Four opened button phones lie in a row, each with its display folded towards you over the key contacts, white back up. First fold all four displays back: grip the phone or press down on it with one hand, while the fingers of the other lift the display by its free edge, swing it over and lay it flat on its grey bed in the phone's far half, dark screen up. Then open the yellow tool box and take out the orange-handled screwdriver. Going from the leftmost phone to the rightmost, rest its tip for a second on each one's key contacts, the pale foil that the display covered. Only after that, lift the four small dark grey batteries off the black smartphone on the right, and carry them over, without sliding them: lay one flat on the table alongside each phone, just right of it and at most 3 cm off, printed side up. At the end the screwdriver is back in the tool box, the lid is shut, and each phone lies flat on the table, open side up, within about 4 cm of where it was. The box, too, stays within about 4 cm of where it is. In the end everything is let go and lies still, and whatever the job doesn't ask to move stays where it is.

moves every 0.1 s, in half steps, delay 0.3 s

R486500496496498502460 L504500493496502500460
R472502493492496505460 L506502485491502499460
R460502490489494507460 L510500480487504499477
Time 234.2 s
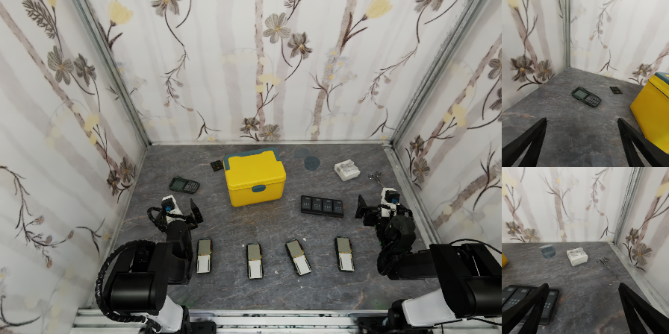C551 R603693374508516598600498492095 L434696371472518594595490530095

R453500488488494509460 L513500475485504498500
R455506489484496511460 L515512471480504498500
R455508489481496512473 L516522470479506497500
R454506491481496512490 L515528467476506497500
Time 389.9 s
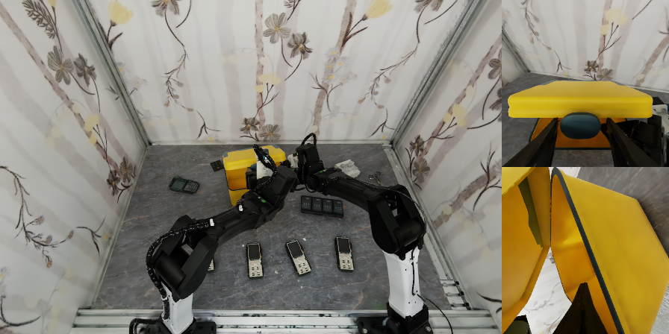C551 R514697399426555538548584474000 L504674393481532593598501520065

L497504498
L497504498
L497504498
L497504498
L497504498
L499504497
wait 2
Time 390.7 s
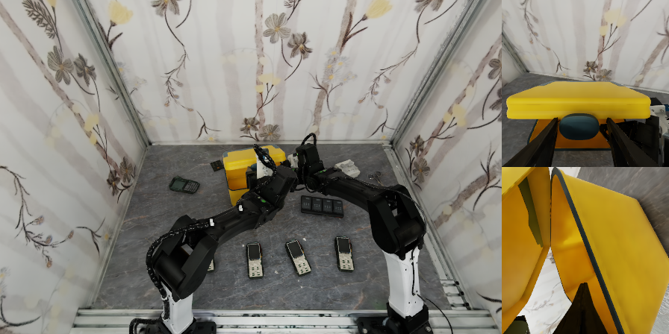C551 R514697399426555538548584474000 L505674393481532593598501519065

hold
L496504500
L493508500
L493508500
L496500502
L501494503502500497495
L503492502502500497495
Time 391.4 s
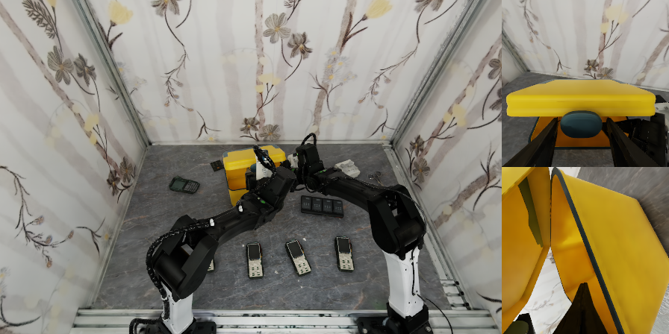C551 R514697399426555538548584474000 L504676393481533592598502520065

L503492502502500497495
L503492502502500497495
L502492504502500497495
L503492502504500498495
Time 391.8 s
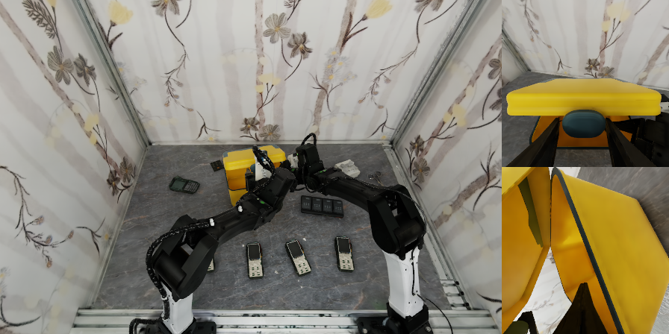C551 R514697399426555538548584474000 L503676393480533592598503520060

L503492502504500498495
L503494502501500498495
L502496501501500498495
L502496501501500498495
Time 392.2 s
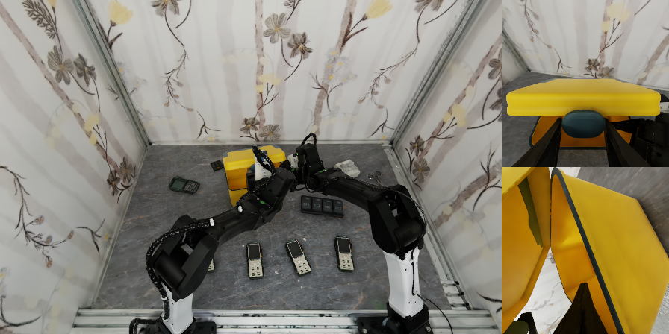C551 R514697399426555538548584474000 L503676393481533592598502520053

L502496501500500500495
L502496501500502500495
L502492504500502500508
L501490505
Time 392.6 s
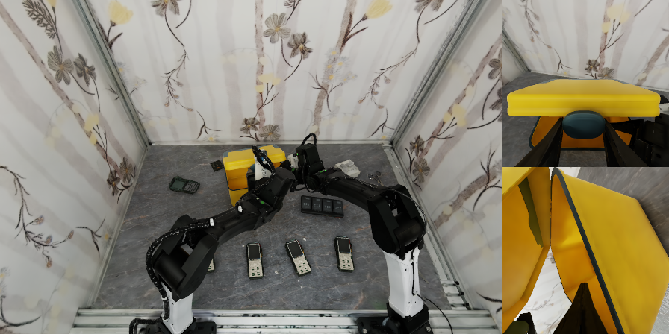C551 R514697399426555538548584474000 L503676393480533592598502520050

R500504500 L500484507
R500506500 L500476512
R500506500 L496464519503500499500
R500506500 L495456525
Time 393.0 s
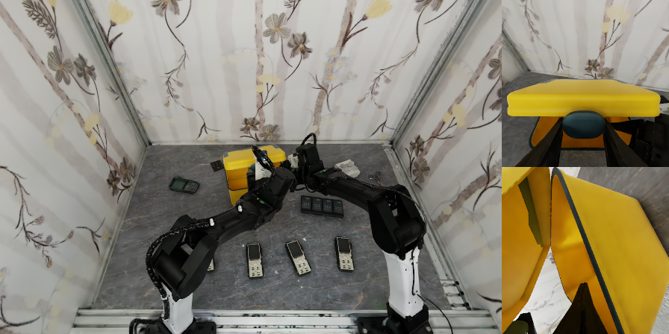C551 R514697399426555538548584474000 L503676393481533592598502520050

R500506500 L492448533
R499506502 L490444540
R501506503 L487446548504500500500
R501506503 L485452552
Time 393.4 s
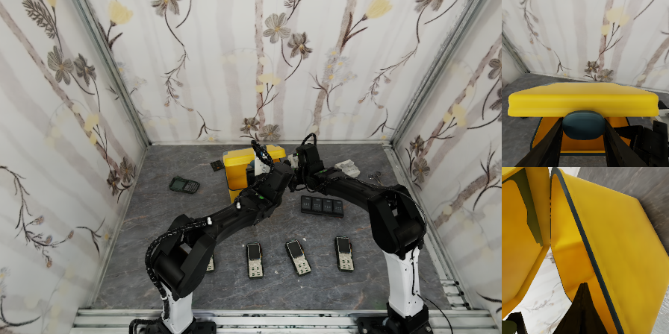C551 R514697399425555538548584474000 L503672396481533592598502519050

R500506504 L485458556
R500506504 L484460558502500504500
R501504505 L483464560
R500506504 L482468561
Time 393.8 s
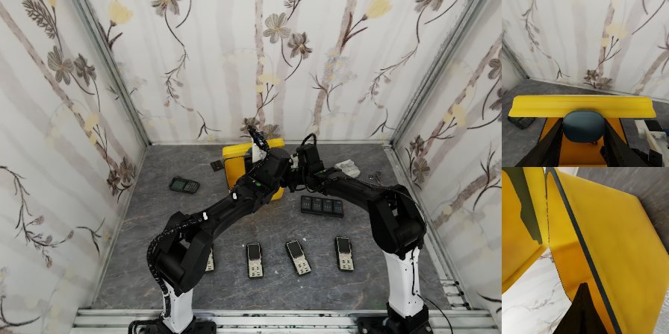C551 R514697399425555537548584474000 L501664403482532593598500520050

R500506504 L483472564501500505500
R500504504 L481476568
R501506505 L479482567503500507500
R501504505 L479486567503500507500
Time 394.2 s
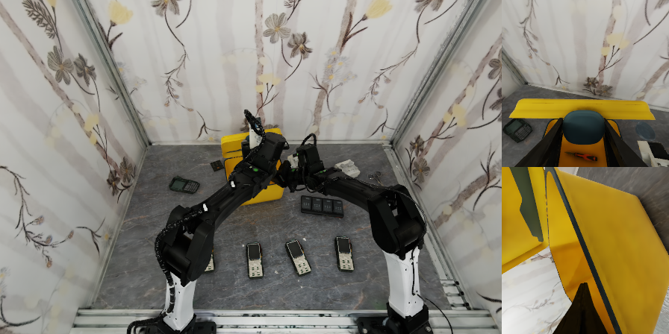C551 R514697398425555537548584474000 L499659413481531593598499520050

R501504505 L480492565
R500504504 L481494559
R501504505 L485498545
R501504505 L487500537
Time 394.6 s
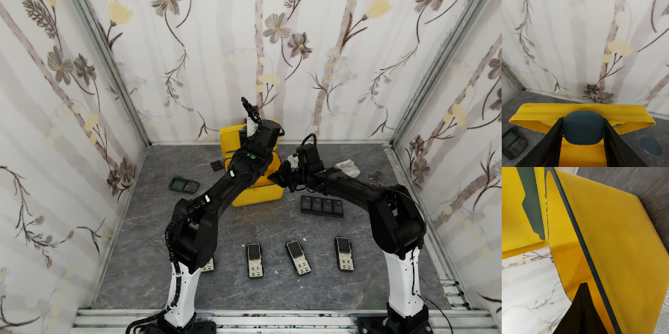C551 R514697398425555537548584474000 L497656423481530594598500520050

R501504505 L488500532
R500504504 L488500532502500504500
R501504505 L490500524
R501506505 L491500523
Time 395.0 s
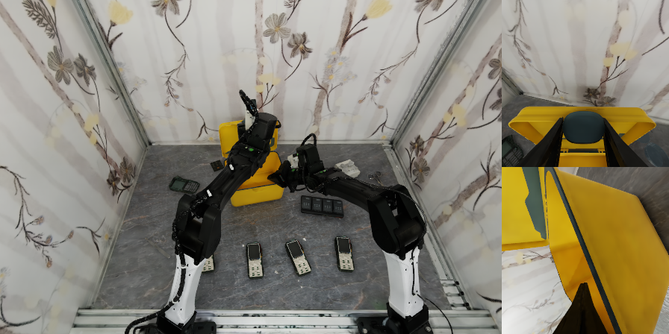C551 R514697398425555537548584474000 L496656430482530594598500519050

R501504505 L490500524
R501504505 L489500526
R500504504 L490500524
R500504504 L489500522
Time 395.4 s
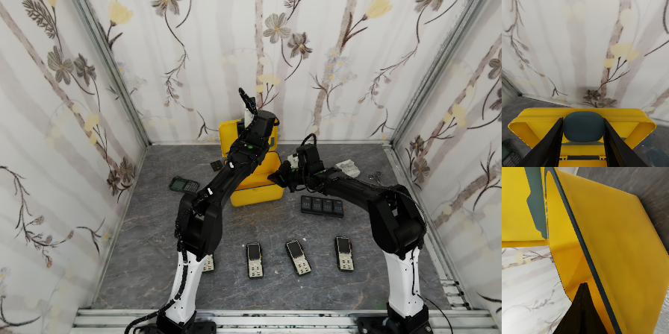C551 R514697398425555537548584474000 L496656433482530594598500519050

R500504504 L491498518
R501506503 L490496513
R501506503 L489494510
R499506502 L490494508505496503500
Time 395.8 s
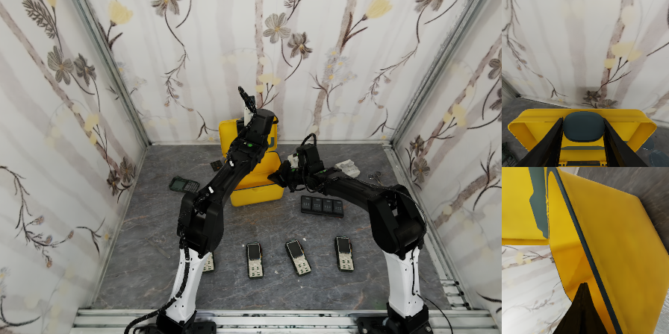C551 R514697399425555537548584474000 L495657435482530594598500519050

R499504502 L490494508505496503500
R499506502 L490494508505496503500
R499506502 L490494508505496503500
R499506502 L490494508
R500506500 L490492506
R500506500 L492490502
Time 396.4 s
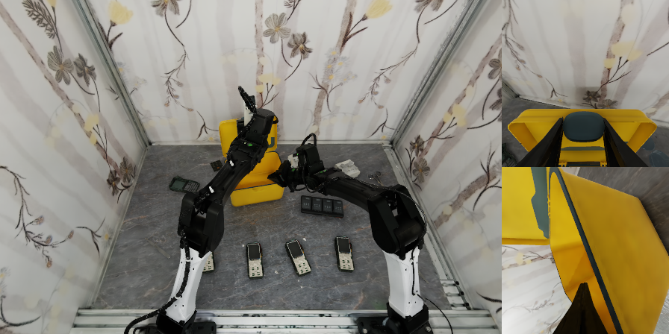C551 R514697399425555538548584474000 L495658436482530594598501518050

R499506497 L493490500
R499506497 L493490500
R499506497 L493490500
R499506497 L493492500
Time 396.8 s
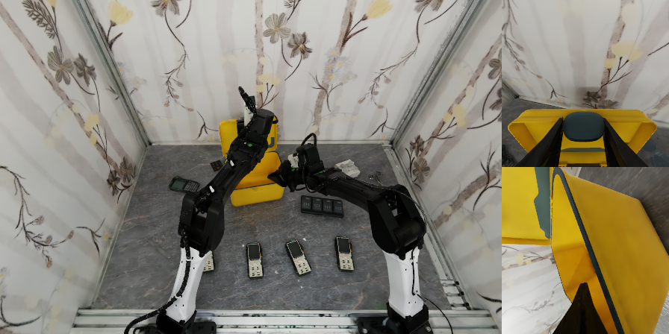C551 R514697399425554539548584474000 L495658436482529594598501518050

R499506497 L493492500
R499506497 L493492500
R499506497 L493492500
R499506497 L494492499
R499506495 L496492500
R499506495 L496492500
R499506495 L497492501
R499506495 L498492499
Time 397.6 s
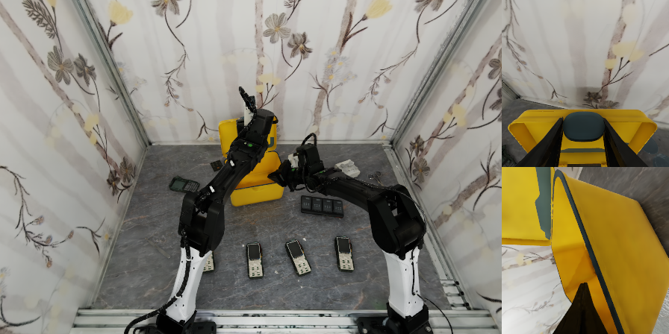C551 R514697400426554539548584475000 L495658436481529594598502519050

R499506495 L498492499
R499506495 L498494499
R499506495 L498494499
R499506495 L500494500
R499506495 L500494500
R499506495 L500494500
R499506495 L500494500
R499506495 L500494500
R499506495497498501490 L500494500501500498528
R499506495 L500494500501500498528
R499506495 L505504499498504496516
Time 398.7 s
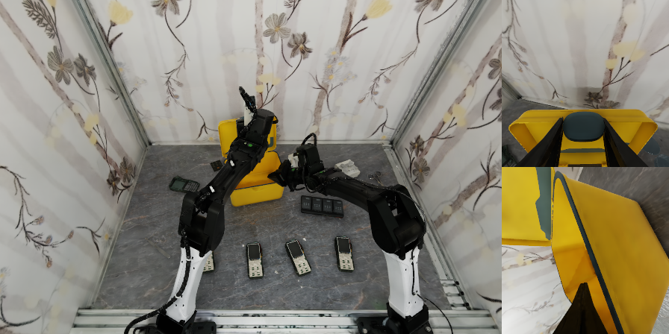C551 R514697400426554539548584475000 L495658436481529594598502520050

R499506495 L520532493489510498500
R499506495 L532542489484514500500
R499506495 L529542490484512500500
R495502501 L526530488486510501500
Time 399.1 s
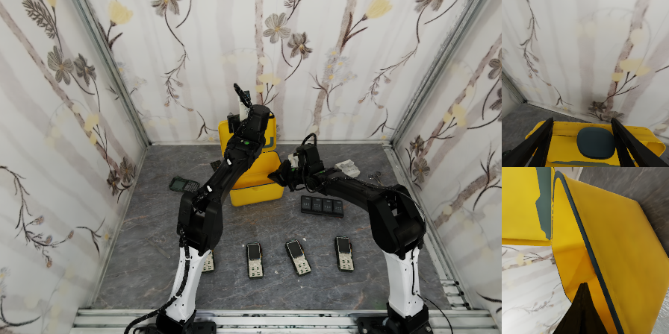C551 R514697400426554539548584475000 L490652438475522594597500525077

R492500509 L521512485490508501500
R492498509 L517494480494504499500
R493498508 L510476476
R496498502 L508470458
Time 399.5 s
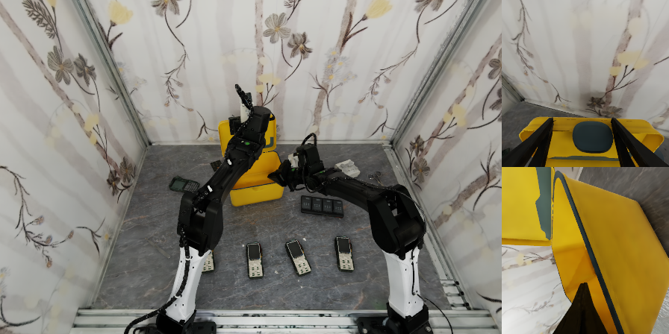C551 R514697400426554539548584475000 L492655437479526594598501522077

R496496502 L511468443
R496496502 L514480422500504500500
R496496502 L516488414500508500500
R496496502 L511490439
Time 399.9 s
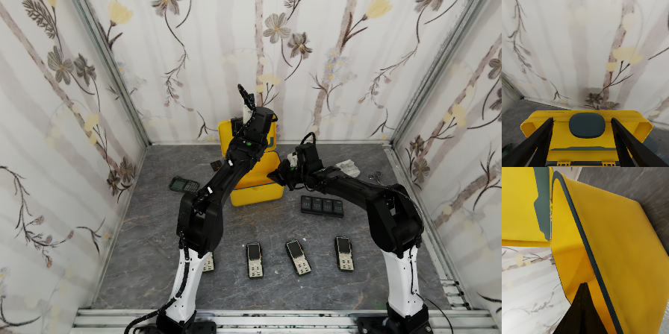C551 R513697401426555539548584474000 L494654434480529594598502520077

R492470493 L507490465499516502500
R489444484 L506498482495528504500
R491422483 L507518481488538509500
R496398484 L507522481486544512500
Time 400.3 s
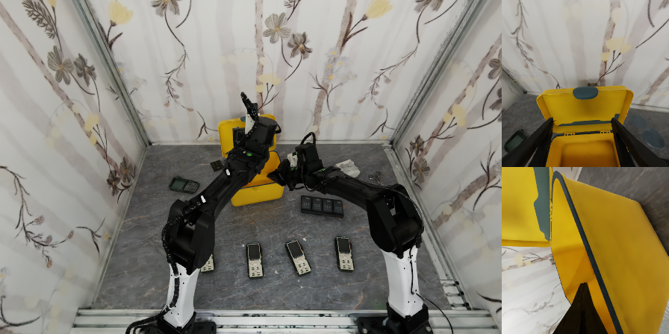C551 R513697401426555539548584474000 L497654421485532593599504514077

R494398490507498504500 L506520485486548512500
R491396499514498508500 L509522485486550512500
R486394508519498511500 L513526482484550511500
R483394513522498513500 L513534478483552513500
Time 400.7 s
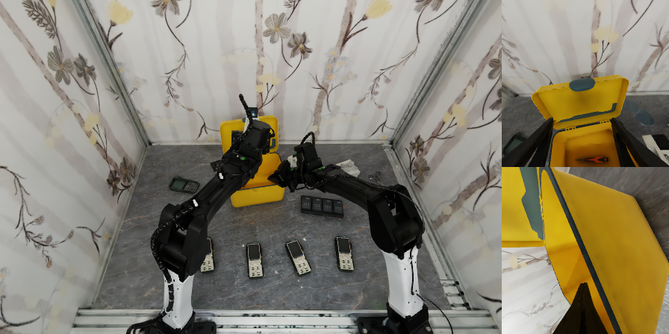C551 R514698398429561534552579467000 L498658417499539592600508497077

R482392515524498514500 L513538475480552514500
R481392517526498515500 L511540474479552515500
R500392507525498517500 L512540472479552515500
R521394501525498517500 L513538470479552515500
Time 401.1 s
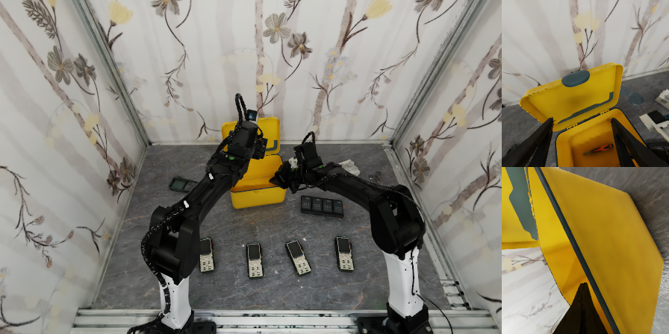C551 R515699396431565532554576464000 L498661415517546587596512475077

R547408488523498516500 L511532474483548513500
R564436478520498514500 L511526478485544510500
R576456478516498512500 L510524483488540509500
R576462478514496511500 L510526487488538509500
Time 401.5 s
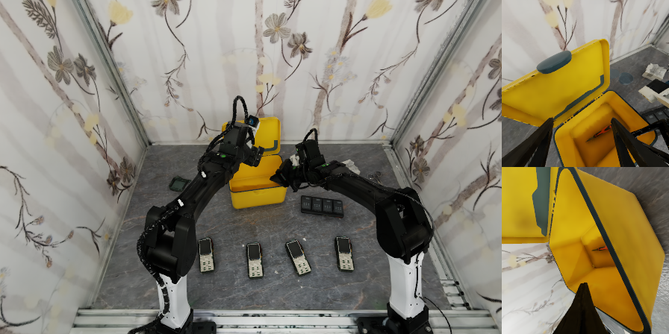C551 R516692393430563534553578467000 L499668411532557576587514453077

R570458477517494510500 L509534489485536510500
R568454473519492511500 L508544491482534510500
R570462469518492501500 L507552488482534510500
R572468469519492492500 L506554485480534509500
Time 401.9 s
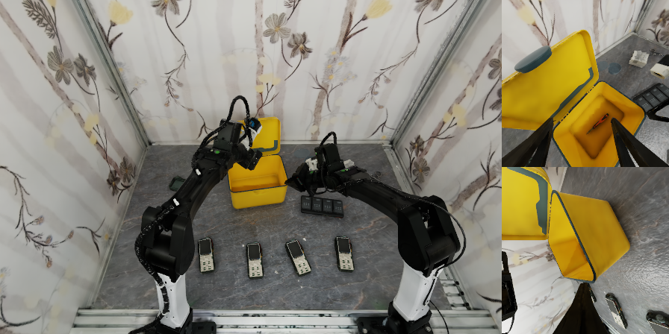C551 R530691387431563535553577465000 L499668408543562566577514437077

R561474471516490489500 L504548486483532509500
R565484469514492485500 L504542489483530509500
R572494466514492480500 L503542488484530507500
R583502463512494477500 L503542488484528507500
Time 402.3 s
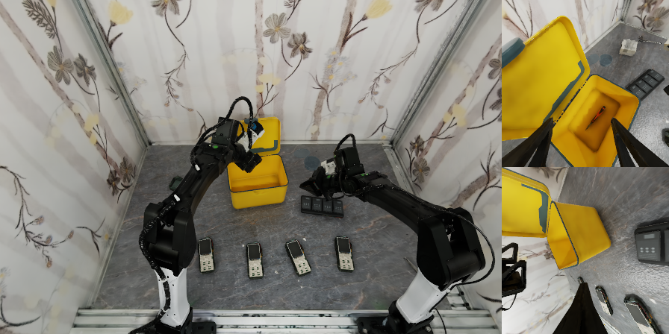C551 R542688382432564537556577469000 L500672406549567556566513426077

R560498478512496484500 L502540489485522505500
R559496479513496482500 L502540489485522505500
R560500478513496482500 L502540489485522505500
R566502474512496479500 L502538489485522505500
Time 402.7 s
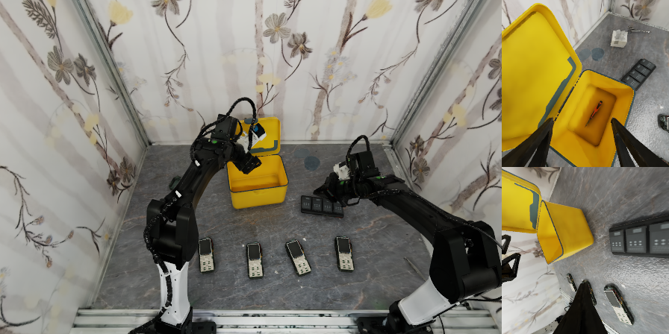C551 R553689375439570536565571471000 L501674405552572546556512418077

R559496484512498484500 L499538490486518503500
R548494489513498487500 L498540487484520504460
R540496491512498488500 L498540487484522504460
R537498492511498490500 L499540490485522502477
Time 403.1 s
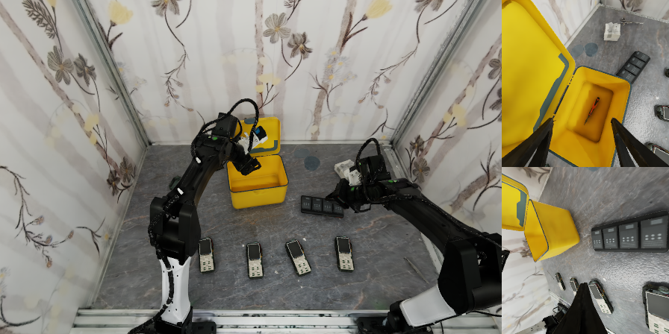C551 R562690370446576536572564473000 L501676403554575539549511413077

R527494498511498493500 L500538488485518502500
R516490505511498497500 L500542484482520503500
R508488510509500501500 L502540485482522503500
R506488513510500503500 L499538486485520502500
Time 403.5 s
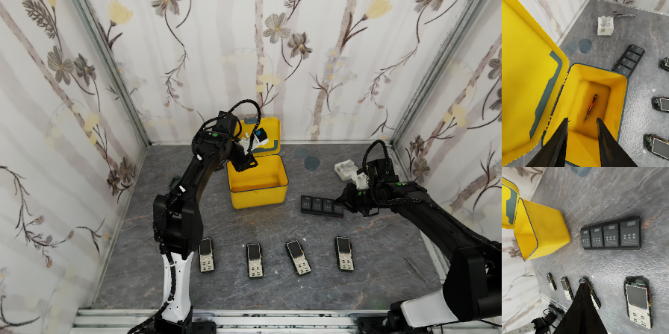C551 R568691367451579536577559475000 L501678402555577533541509409037

R505486515510502503500 L497542482482520503500
R505486515510502503500 L496544479480522502500
R501486514510500503500 L498538485483518501500
R500488512510500503500 L498542480480518502500
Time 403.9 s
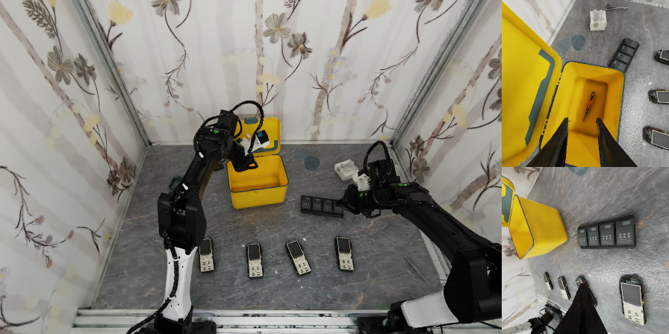C551 R569692366452580536578557476000 L501680401555579526534507406037

R498490508507500504500 L499542478480518502500
R497494505 L499536483483516501500
R496496502 L499534483484512500500
R496498500 L499532483485508498500
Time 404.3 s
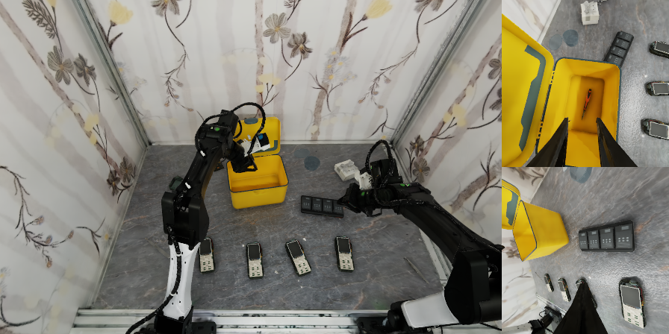C551 R570691367453579539578558477000 L501682401555582519526505404037

L499528486486504496500
L499526490488504497500
L499528490488502497500
L500526493490502497500
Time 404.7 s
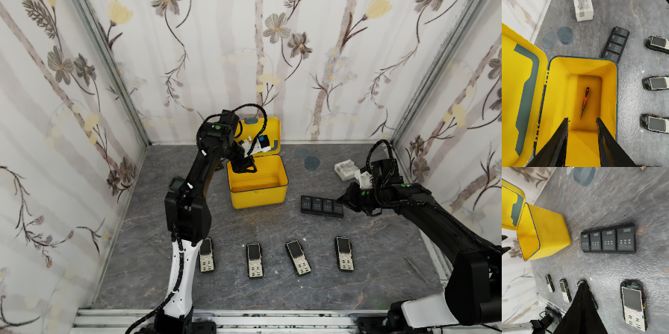C551 R570690368452578540577559478000 L501683400554583515522504402037

L499520497492502498500
L499512497
L501506498
hold
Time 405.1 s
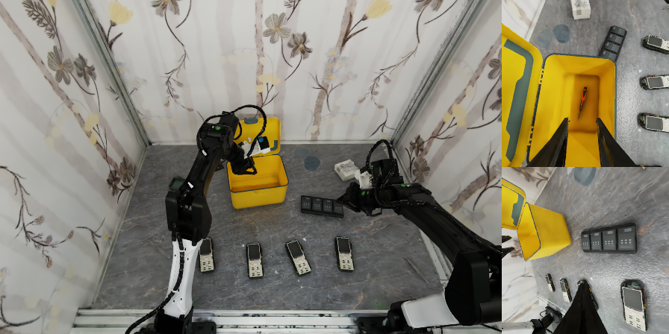C551 R570690368451578540577560478000 L501685399555583512521500402037

L502490501
L502490501
L502490501
L502492501
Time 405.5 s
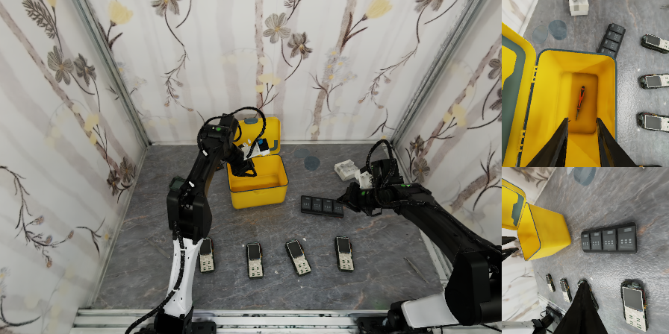C551 R570690368451578540577560478000 L501687398555583509520497402037

L502492501
L502492501
L500494500
L500496500
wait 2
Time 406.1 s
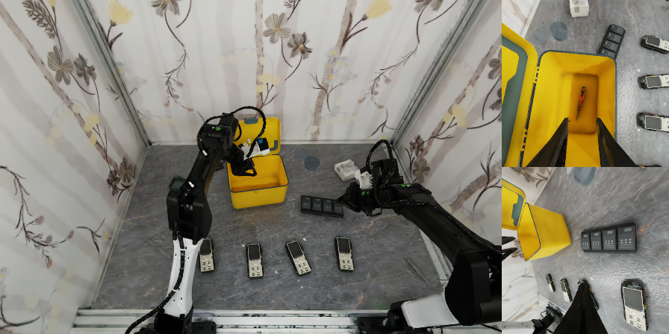C551 R570690368451578540577560478000 L501686398556583509520498402037

R520502491500500493500 L512508496500502504500
R536504482500500488500 L527520490499506509500
R561506469502498480500 L535536488498508515500
R577510460504498474500 L542552488498510520500
R580512459503496472500 L538564490496510523500
R582514456502494469500 L520582498493506524500
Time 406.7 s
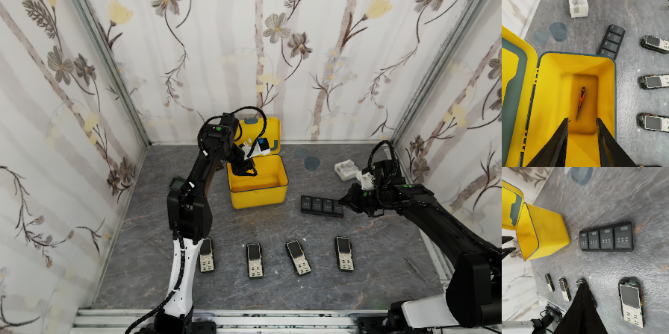C551 R572690366452578540578559477000 L502686398555583509519498402037

R584516457502492469500 L503590507492502525500
R587518452501492468500 L493594508494498526500
R563514465499492474500 L490572508497498521500
R561514464499492474500 L491566507499498518500
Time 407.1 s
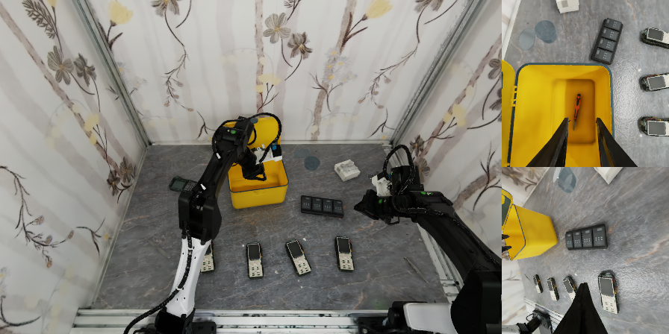C551 R585690360461582543583551477000 L510692396550586506513499401037

R566514463500492472500 L496566511499498513500
R579516454500492469500 L496578511499498513500
R563512465499494474500 L497562512500498512500
R560512466499492474500 L498562511498500511500
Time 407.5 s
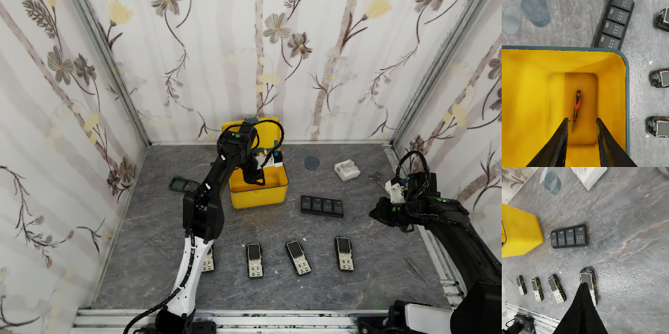C551 R595691355470585543588542479000 L509700397543590504514498401037

R566514463498492473500 L500556512499500509500
R581514455499492471500 L498558511498500511500
R563512465498492476500 L499550509499500509500
R552510468497490477500 L499540506499500509500
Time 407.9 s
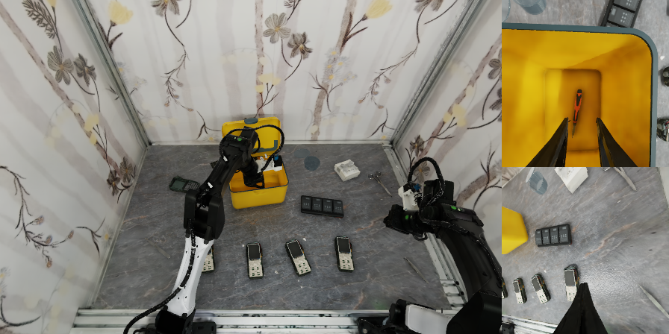C551 R606692350480587545592532479000 L508706398541591504514498401037

R546512469497490477500 L501530505500500507500
R549510469498492480500 L500528504501500505500
R547510472497494482500 L500528504501500505500
R538508479498492485500 L500528504500500507500
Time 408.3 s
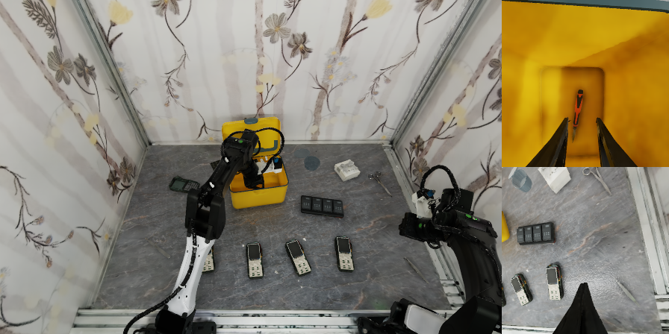C551 R616693345489588546595523480000 L508709398539592503514497401037

R525508485497492486500 L499522502499500506500
R520508486497492489500 L500518500
R519506488497494489500 L498510499
R522506487498496492500
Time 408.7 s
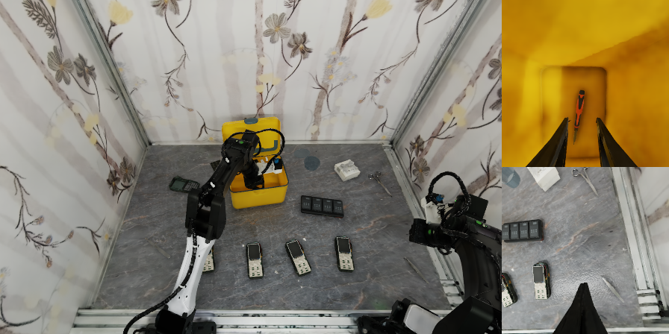C551 R622694341495589546597516480000 L508711399538592504514498401037

R523504488498496492500 L499494502
R522504490498496492500 L500494500
R520504491498496492500 L500494500
R513504494498496492500
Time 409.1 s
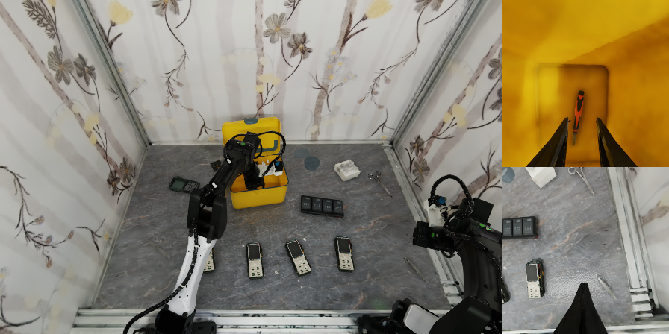C551 R625694339497589546597513481000 L508713399537593503514498401037

R508504495499496495500 L500496500
R507504497
R505504499
R507502500
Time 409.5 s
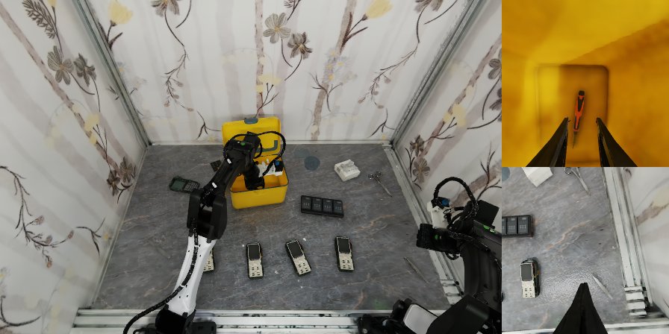C551 R627694338499589546598511482000 L508713399537593503514498401037

R506502501
R506502501
R504502500
R504502500
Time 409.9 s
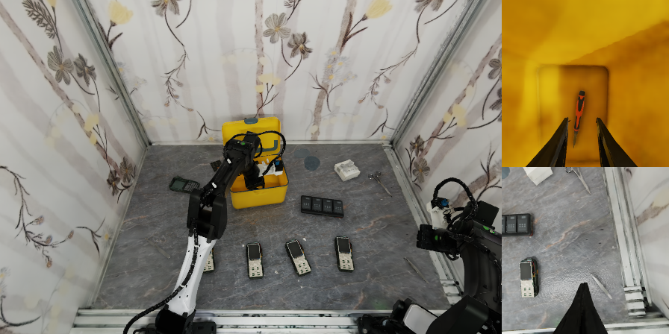C551 R627694338499589546598510483000 L508713399537593503514498401037

hold
hold
hold
hold
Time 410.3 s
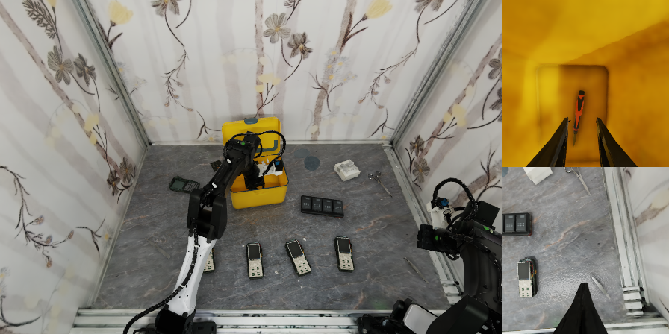C551 R628694338500589546598509484000 L508713399537593503514498401037

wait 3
L501516503500498500500
L501532503501498503500
L501534503
L500538504
L499530509502498504500
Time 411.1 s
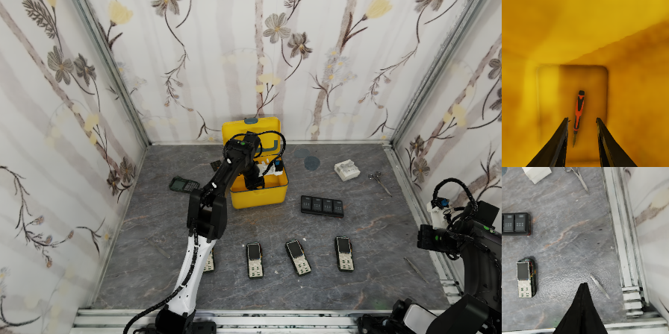C551 R628695338500589546598509483000 L508713399537593503514498401037

L499532509
L500536504499498506500
L498542503498498508500
L497544501496498507500
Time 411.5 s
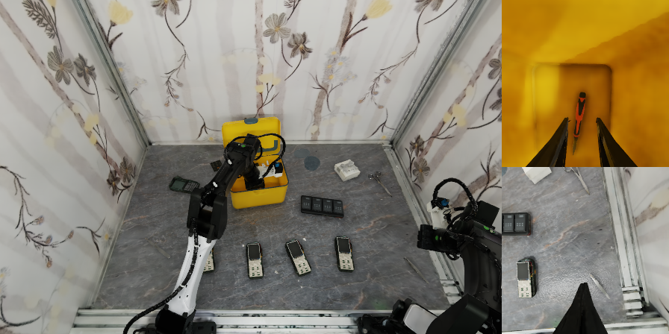C551 R628695338500589546598509483000 L508716399537593504514499401037

L498538503499498506500
L501524503
L501522505
L501526503
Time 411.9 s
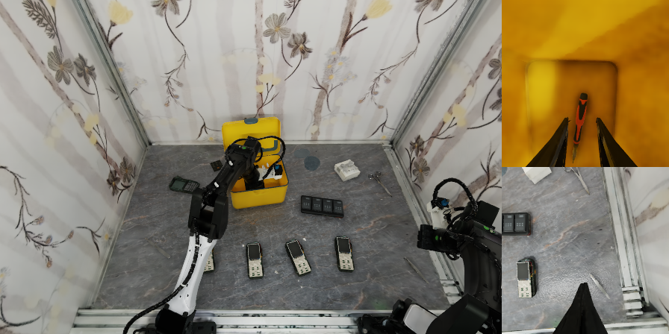C551 R628695338500589546598509483000 L508720400535594502514497401037

L500526500
L501526498
L499524497
L499524497
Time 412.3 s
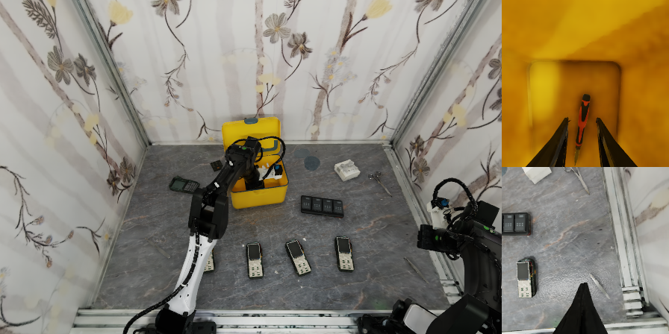C551 R628695338500589546598509483000 L508721401535594504514499401037

L499524495
L500524496
L500522496
L499516497
L498510499
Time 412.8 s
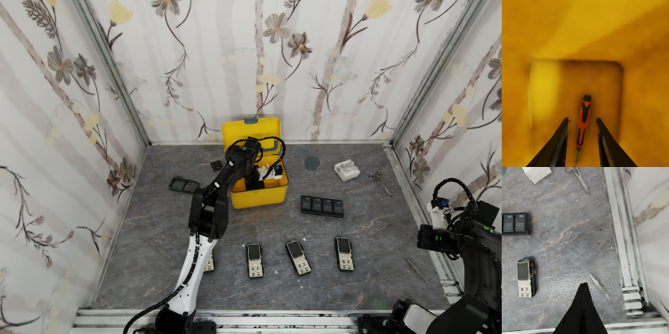C551 R628695338500589546598509483000 L508722401535594504514499401037

L497504501
hold
hold
hold
